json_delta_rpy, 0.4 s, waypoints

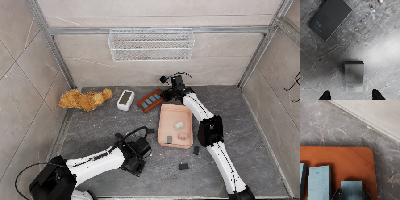R 643 -32 45, 58 46 -67, 61 -79 -2, 23. L 172 130 44, 13 -5 -99, -41 -91 -1, 45. Camera -122 55 885, 65 0 -76, -1 -100 -1

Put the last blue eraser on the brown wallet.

{"right": {"position": {"x": 3.5, "y": 0.8, "z": 3.9}, "rotation": {"roll": 0.7, "pitch": -1.3, "yaw": 0.2}, "grip": 0.11}, "left": {"position": {"x": -0.2, "y": 0.0, "z": 0.0}, "rotation": {"roll": 0.0, "pitch": 0.1, "yaw": 0.0}, "grip": 0.48}}
